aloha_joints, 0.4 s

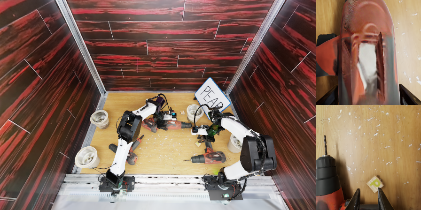R joints 5 88 57 -62 -28 -83, 232 -203 89, -9 46 -88, 99 -1 -11, 26. L joints -29 132 104 -52 29 63, 379 4 35, -10 -48 -87, -99 10 6, 81. Camera -134 62 897, 63 0 -78, 0 -100 -1
[-0.510, 2.299, 1.811, -0.900, 0.503, 1.104, 0.86, 0.079, 1.534, 1.003, -1.075, -0.487, -1.443, 0.28]

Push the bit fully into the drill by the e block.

[-0.511, 2.301, 1.786, -0.879, 0.494, 1.081, 0.30, 0.079, 1.535, 1.003, -1.075, -0.487, -1.443, 0.27]
